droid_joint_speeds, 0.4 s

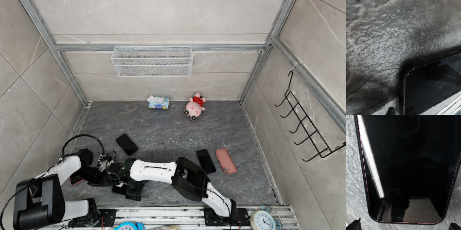R joints 74 128 102 -65 0 -7, 118 104 33, -1 -1 -100, 98 -17 -1, 78. L joints 12 77 33 -58 28 25, 144 256 27, -10 -50 -86, -15 -85 51, 13. Camera -117 -57 888, 64 -1 -77, -1 -100 0

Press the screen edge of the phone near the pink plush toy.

[0.00, 0.00, -0.02, 0.03, 0.00, 0.00, 0.21, -0.06, 0.03, -0.07, 0.13, 0.02, -0.07, 0.86]
